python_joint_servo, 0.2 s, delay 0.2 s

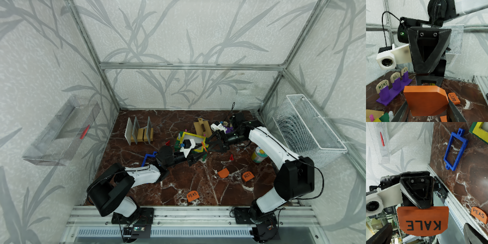R joints 15 93 78 -64 -69 11, 260 -71 253, -17 93 -33, 8 -32 -94, 83. L joints -41 86 32 61 28 -3, 246 -37 247, 31 -95 10, -95 -31 -1, 43. Camera -115 62 886, 64 -1 -77, 0 -100 1
right.servo_j([0.264, 1.630, 1.366, -1.114, -1.212, 0.186])
right.gripper.move(0.083)
left.servo_j([-0.722, 1.503, 0.560, 1.068, 0.486, -0.045])
left.gripper.move(0.043)

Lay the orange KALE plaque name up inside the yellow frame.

right.servo_j([0.315, 1.602, 1.333, -0.990, -1.197, 0.293])
right.gripper.move(0.084)
left.gripper.move(0.000)
